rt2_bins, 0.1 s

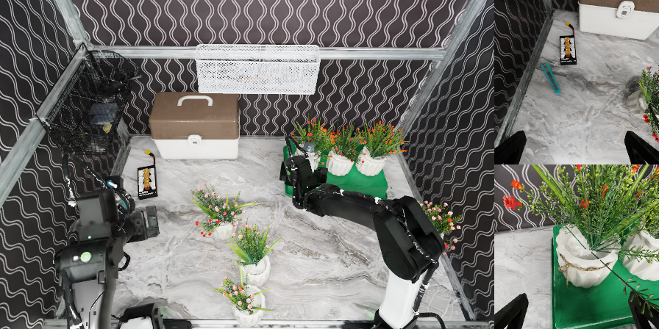R 476 -128 142, 87 -18 -46, -20 -98 1, 99. L 215 344 261, 70 13 -71, 18 -98 0, 100. Camera -129 61 894, 63 0 -77, 1 -100 1

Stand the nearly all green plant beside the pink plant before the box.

0 116 132 126 125 130 154 0 128 128 128 128 128 128 0
